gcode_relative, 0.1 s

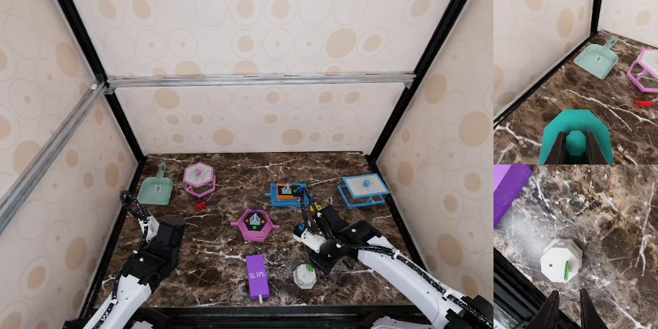R 202 -167 118, 13 20 -97, 77 -64 -3, 21. L 256 342 192, 68 53 -50, 61 -80 -1, 18. Camera -109 38 907, 67 2 -74, 2 -100 -1

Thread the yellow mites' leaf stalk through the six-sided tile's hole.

T1 G91 G1 X-3.2 Y-1.7 Z-1.8 A-0.2 B0.2 C-0.4 S20.8
T2 G91 G1 X0.0 Y0.0 Z0.0 A0.0 B0.0 C0.0 S0.0
